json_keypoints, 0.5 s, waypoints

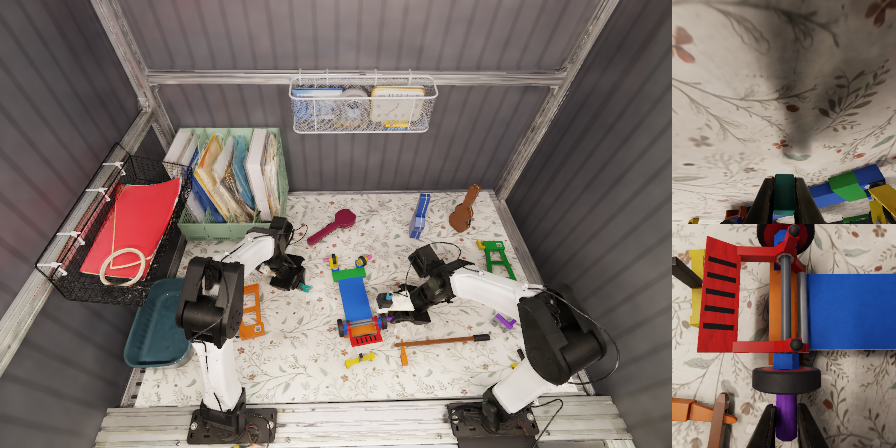R 238 -99 52, -9 55 -83, 99 15 -1, 13. L 351 164 38, -2 -34 -94, 91 -39 12, 12. Camera -107 67 894, 63 -1 -78, -2 -100 0
{"right": {"points": [249.5, -165.2, 151.7, 222.0, -101.8, 52.2, 254.9, -96.8, 51.8]}, "left": {"points": [353.8, 205.0, 151.2, 366.1, 158.0, 40.3, 336.8, 170.5, 36.4]}}

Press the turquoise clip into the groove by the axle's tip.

{"right": {"points": [249.5, -165.2, 151.4, 228.6, -100.8, 51.8, 248.4, -97.8, 51.6]}, "left": {"points": [318.5, 217.1, 160.6, 339.9, 150.0, 62.9, 327.2, 162.4, 53.7]}}
